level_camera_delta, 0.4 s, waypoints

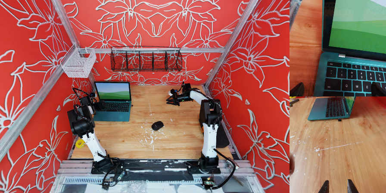R 191 772 598, -89 46 5, 7 2 100, 24. L -399 830 614, 8 64 76, 98 -18 5, 96. Camera 870, 0 76 65, 100 0 0

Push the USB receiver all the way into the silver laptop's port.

R500500500500500500500 L502520495497500498501
